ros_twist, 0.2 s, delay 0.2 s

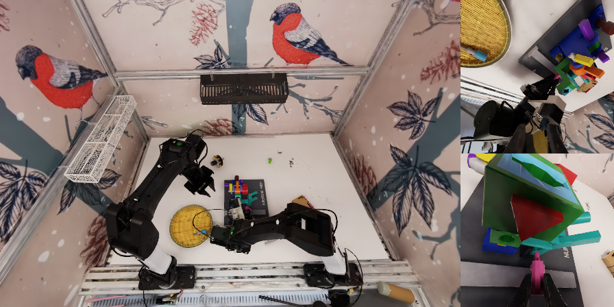R 233 -1 58, 84 -24 -48, -1 -90 44, 10. L 248 141 216, -11 -41 -90, 72 -66 21, 22. Camera -119 63 883, 64 0 -77, -2 -100 -1

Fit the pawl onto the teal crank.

right_twist: {linear: {x: 0.012, y: -0.001, z: 0.002}, angular: {x: 0.00, y: 0.00, z: 0.00}}
right_gripper: {position: 0.006}
left_twist: {linear: {x: 0.000, y: 0.000, z: 0.000}, angular: {x: 0.00, y: 0.00, z: 0.00}}
left_gripper: {position: 0.021}
